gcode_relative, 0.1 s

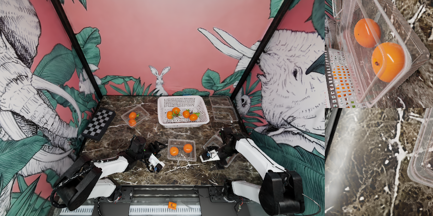R 144 -204 97, -13 51 -85, 97 24 -1, 80. L 211 51 89, 32 -82 -47, -32 38 -87, 79. Camera -122 61 882, 64 -1 -77, 0 -100 1

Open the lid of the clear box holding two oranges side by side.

T1 G91 G1 X0.0 Y0.0 Z0.0 A0.0 B0.0 C0.0 S79.9
T2 G91 G1 X-0.2 Y-2.3 Z-0.8 A-0.3 B-1.2 C-0.4 S80.1
